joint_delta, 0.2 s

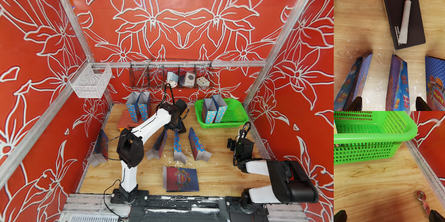R joints 4 82 16 39 19 -2, 346 -341 77, 86 -29 -42, -24 -95 18, 94. L joints -36 109 102 -68 -10 -39, 358 85 168, 31 -1 -95, 8 -100 4, 59. Camera -151 72 881, 67 6 -74, 7 -100 -2

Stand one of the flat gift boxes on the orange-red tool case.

L493541554436526491499
